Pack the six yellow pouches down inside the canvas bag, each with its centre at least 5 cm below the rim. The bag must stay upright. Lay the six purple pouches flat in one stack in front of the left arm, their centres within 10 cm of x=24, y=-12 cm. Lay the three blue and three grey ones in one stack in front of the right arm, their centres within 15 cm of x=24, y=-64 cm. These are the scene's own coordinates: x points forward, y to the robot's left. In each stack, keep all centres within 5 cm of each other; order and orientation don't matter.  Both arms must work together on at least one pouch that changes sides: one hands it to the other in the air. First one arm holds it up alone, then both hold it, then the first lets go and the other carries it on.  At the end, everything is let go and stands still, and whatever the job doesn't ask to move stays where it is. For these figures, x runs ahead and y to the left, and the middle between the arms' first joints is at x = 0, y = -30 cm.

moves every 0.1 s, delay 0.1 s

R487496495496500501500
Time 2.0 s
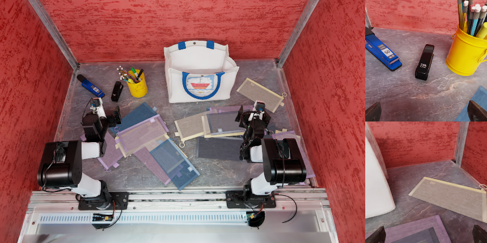C563 R578719381520522596598504479095 L413722387500533594599489504095

R475491491493500502500
R463489486490500502484
R463493485488503503484
R469506483484505503491
R472517480481507502482
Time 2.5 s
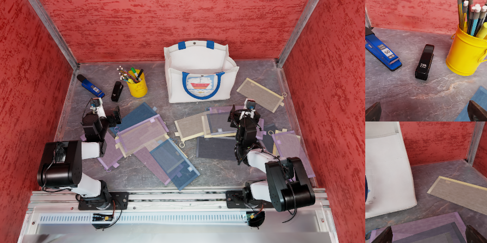C563 R561713378513529595599505485079 L413722387500533594599489504095

R474519478482508501482
R474515479484508501490
R474513479485508501481
R474511480486509502482
R474511480487508501491
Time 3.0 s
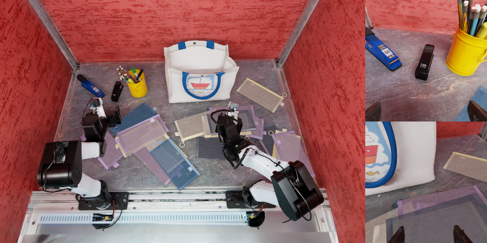C563 R545717371513547587599504484044 L413722387500533594599489504095

R475515480486508500482
R475517479486508500482
R475516480487508500490
R474516480487507500482
R475516480487507500482
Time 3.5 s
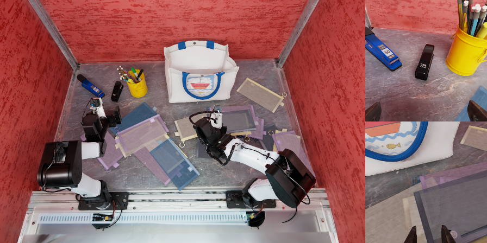C563 R529723364513562577598503481018 L413722387500533594599489504095

R476516481488507500491
R475518480488507500491
R474519480488506500492
R475519481488505500500
R485514485490504500500
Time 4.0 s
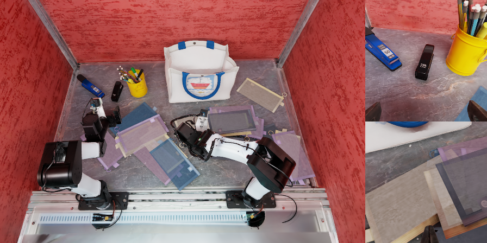C563 R515730358514573567597502478000 L413722387500533594599489504095

R490514487491504500500
R492514489492503499500
R490514490493502499500
R490513490494501498500
R493510491495502499500
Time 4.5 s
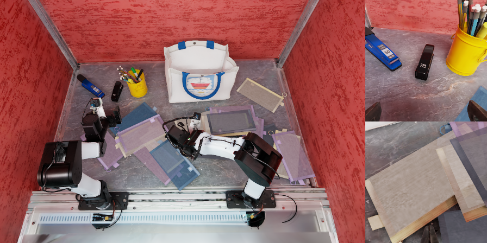C563 R510735355514579559597501476000 L413722387500533594599489504095

R494508493496502499500
R495507494496502498500
R496507494496501498500
R496507494496501498500
R498506494497501498500
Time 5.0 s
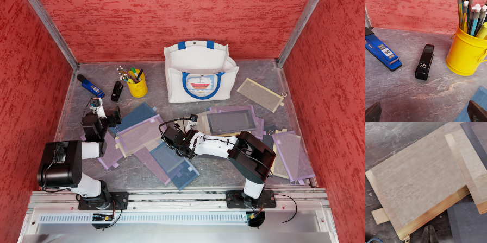C563 R507737353513582556597502475000 L413722387500533594599489504095

R499504495498501497500
R501503496498500497500
R502502497499500497500
R503501497499500497500
R503501498499501497500
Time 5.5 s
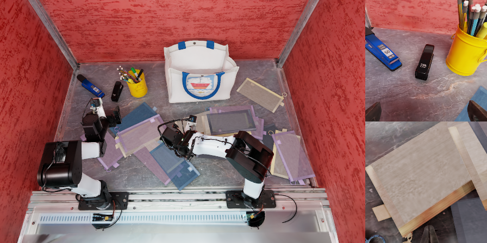C563 R506738353513582555597502475000 L413722387500533594599489504095

R502501498
R502501499
R502500499
hold
hold
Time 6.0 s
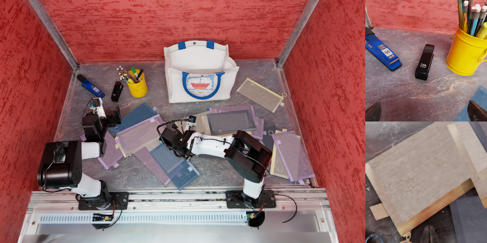C563 R506738352515583554597500474000 L413722387500533594599489504095

hold
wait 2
R502506500
R504512499501501500500
R506517498
R508520497500502499500
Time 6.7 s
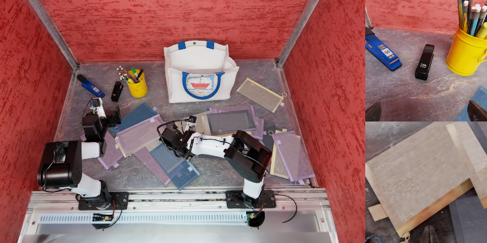C563 R507740352516582554596499473000 L413722387500533594599489504095

R506516498
R503513499
R503512499
R503511499
R505512499
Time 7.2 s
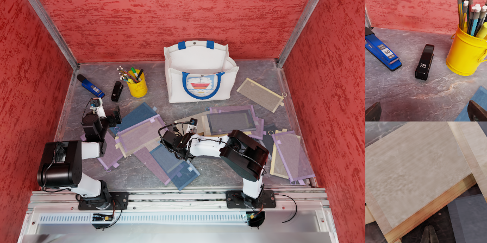C563 R508744352517582554596499472000 L413722387500533594599489504095

R506511500
R506510500
R507510499
R506510497
R506510497
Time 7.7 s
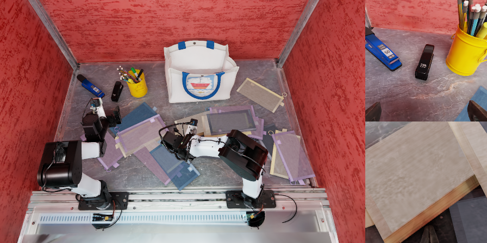C563 R508744353516581556596501472000 L413722387500533594599489504095

R506510496497500499500
R507510496497500499500
R506510495497500499500
R505510494496500499500
R505510494495500499500
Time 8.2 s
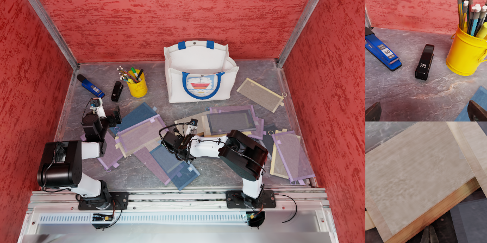C563 R508744353516580558596502472000 L413722387500533594599489504095

R505510493495500499500
R505510493495500499500
R505510493495500499500
R505510493495500498500
R505509493495500499500
R504509494495500499500
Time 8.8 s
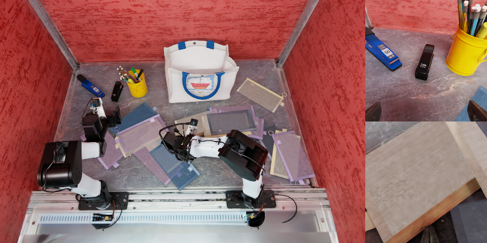C563 R508744354516579559596502471000 L413722387500533594599489504095

R504509494495500499500
R504509494495500499500
R504509494495500499500
R509504493495500499500
R514498492495500499500
R521498490495500499500
R527498488495500498500
R530498487496499497500
R528498488497499498500
R522498491497499498500
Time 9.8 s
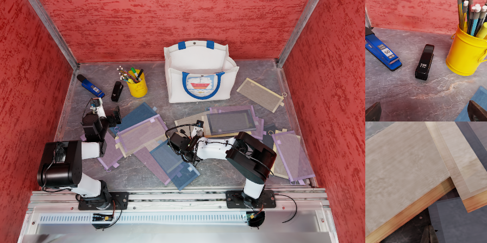C563 R515744350515581557596502471000 L413722387500533594599489504095

R518498493498499498500
R515498494
R516498493
R516498494
R515498494
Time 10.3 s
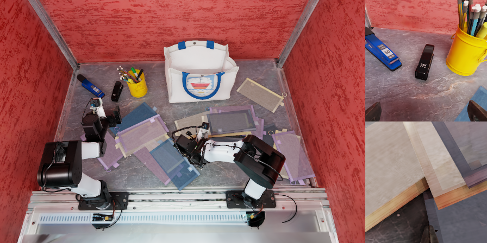C563 R520744348515581556596502471000 L413722387500533594599489504095

R514499495
R514499495
R513499495
R511499496498500498500
R509499496498500498500
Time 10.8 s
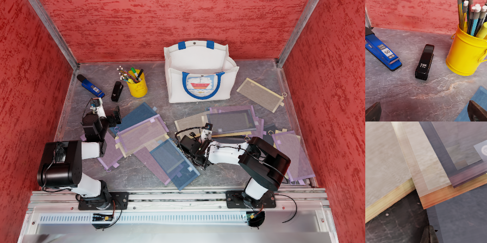C563 R523744347515581557596503471000 L413722387500533594599489504095

R508499497497500498500
R508499497497500498500
R508499497497499498500
R507499496498499498500
R507499496498499498500
R504499497
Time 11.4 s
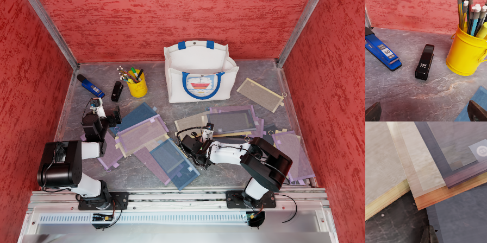C563 R524744347515582555596502471000 L413722387500533594599489504095

R502499499
hold
hold
hold
R494497501 L513495498497502497500
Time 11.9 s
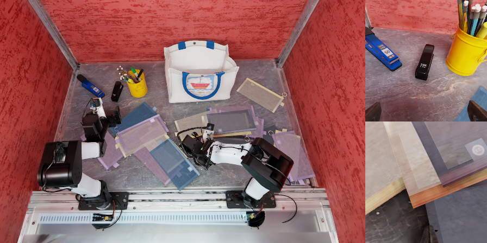C563 R525744346516582555596500472000 L413722387500533594599489504095

R487494501 L525490496494505494500
R486482501 L537484494492507490500
R485470504 L541481494491507488500
R484463506504500504500 L538489493489506488500
R494465511503499505500 L539499490486506488489
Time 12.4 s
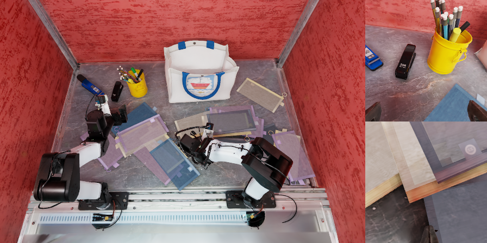C563 R525741345520584551596494472000 L426716385512538592598480496095

R505469514500498506500 L540502489484506488489
R510476515499497505500 L538500490486506489494
R517479519497494505500 L538496490487506488493
R520480520495491505500 L539495490488506488493
R523481521494489505500 L540495490488506488500
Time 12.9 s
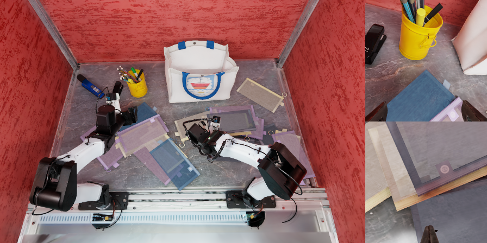C563 R534734348518588544596494473000 L441716381525551582594467492078

R525484520493487504500 L542494490489506487493
R524485520493485504500 L542495491489506487493
R522485522494485504500 L541497491488506487500
R521482526495484505500 L542499491487507488493
R522481529496484505500 L543500491487507487493
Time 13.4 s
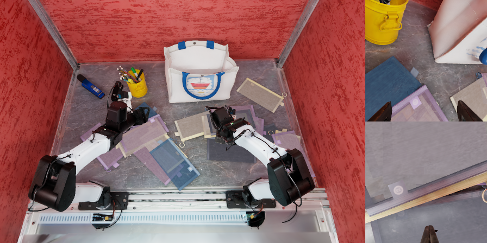C563 R552731352512596527598493482000 L459714377542557571586451489067

R522483530497484505500 L542499491488507488500
R525489528495484504500 L543500491488507487492
R527492527494484503500 L544499491488507487493
R528492528495485503500 L543498491488507488500
R529494529496485502500 L544498491488508487493
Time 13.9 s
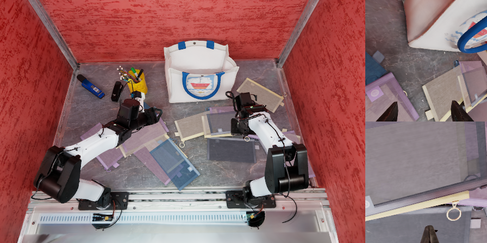C563 R566730357506599514600495492000 L474715374554559559579439489058

R531496529495485502500 L545498491488508487493
R531498528495485502500 L543499491488507487500
R532504528495486502500 L545498491489508487492
R532509526495486502500 L546496492489508486493
R530511525495487501500 L546494494491508486500
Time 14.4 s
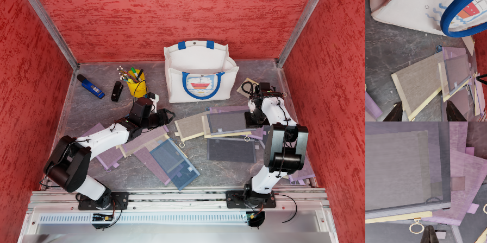C563 R580733363501600501600499504000 L490717370567560544569428493045

R519506521498489501500 L548494494491508485495
R508500518502492500500 L549494493490508485495
R501495515505494500500 L546494494491508485500
R500494516506496499500 L547495494491508485500
R500494517506498499500 L546496493491508485500
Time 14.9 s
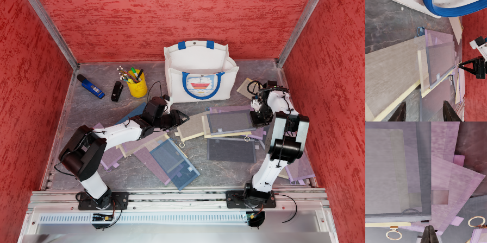C563 R585736363499600494599501512000 L506719367578555530558419498040

R501494517506499499500 L545496494492508485500
R501495516506499499500 L533494495494506488500
R501498512504499500500 L527493497496505489500
R500500508 L524493498497505490500
R500501505 L525495499497505491500
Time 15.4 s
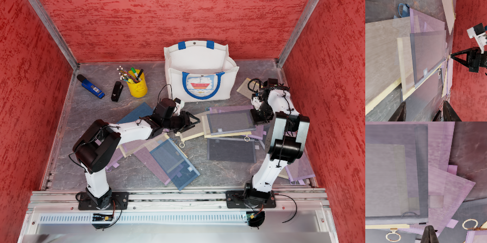C563 R585734367500600499599500513000 L517721364585548520549413504040

R500502503 L523497498497505492500
R500502501 L520497497498504493500
L517496498498504493500
L516495498499504494500
L516496499499504494500
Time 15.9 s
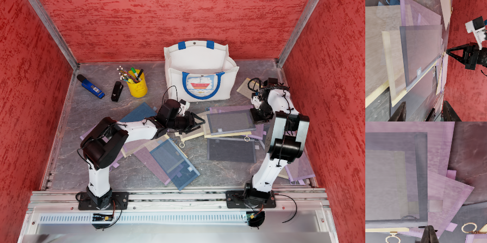C563 R586735368500600499599500513000 L522723363588545515544411506040

L516496498499504494500
L514497498499503495500
L511496499500503496500
L508495500501502496500
L507494501501502496500
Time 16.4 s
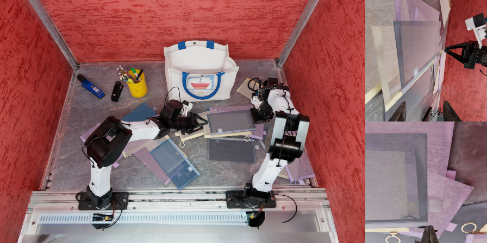C563 R586734368500600499599500513000 L525723363589543513542410508040

L507495501501502497500
L506497500501502497500
L505498500
L503498499
L502498499
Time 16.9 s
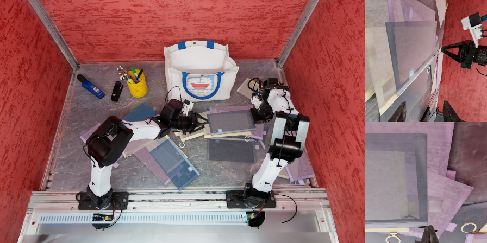C563 R586734368500600500599500513000 L526722363591540512540408507040

L501498500
hold
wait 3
R496507499500501500500 L496500503
R493513500 L492499507500501501500
R494516499 L498500505
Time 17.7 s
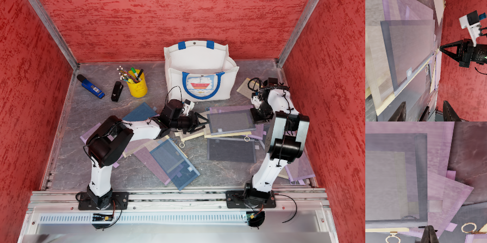C563 R585735368500600500599500514000 L526722363591539511539408506040

R494517497 L504503503
R496513497 L507508501
R498508498 L506512500
R498506498 L503511499
R497506497 L501506499
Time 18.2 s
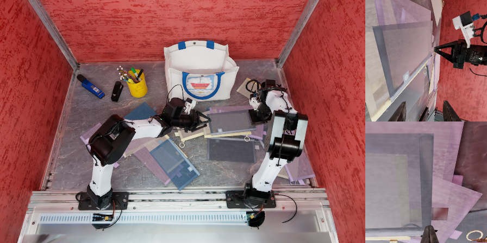C563 R584737368500600500599500514000 L529722364592539510539408505040

R497509497 L499503501
R497512496 L499503502
R498512497 L499503501
R498511497 L498504501
R498511497 L498504501
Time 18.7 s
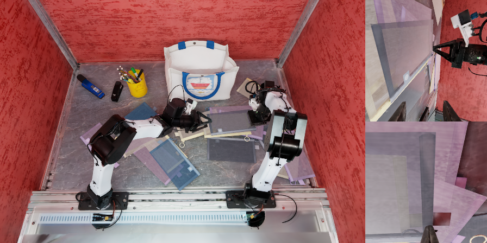C563 R584740368500600499599500514000 L529722364592539510539408505040

R498512495 L498504501
R498510496 L499503500
R498508497 L499502500
R498507496
R498507495
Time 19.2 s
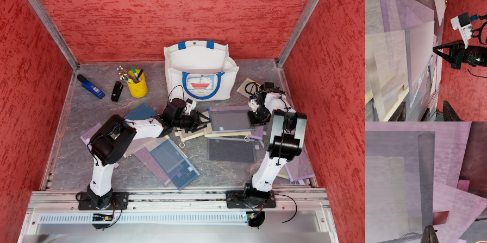C563 R584741368500600500599500513000 L529723364591540511540408506040

R498506495
R498506495
R498506495
R498505495
R498505495
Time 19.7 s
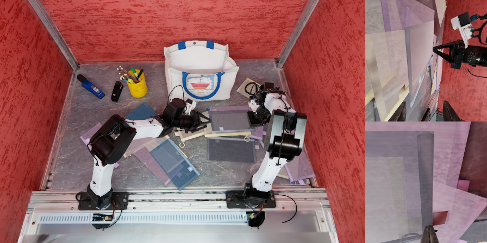C563 R584742368500600501599500513000 L528723364591540511540409506040

R498505495
R498505495
R498504495
R498504495
R498504495
R498505495
R498504495
R498504495
R498504495 L498513501
R498504495 L495527502500501500500
R498504495 L499528500
R498504495 L502523496499502500500
R498504495 L503509496
R498505495 L504500498501502498500
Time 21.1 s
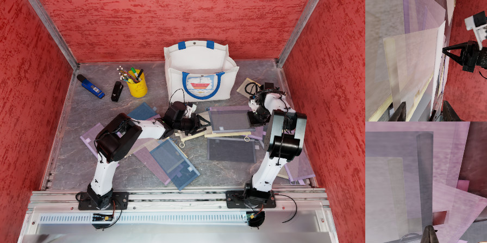C563 R584742368500600501599500512000 L529731364590542510542409506040

R498505495 L512498500
R498504495 L521498500
R498504495 L527498501
R498504495 L527500500
R498504495 L517501501
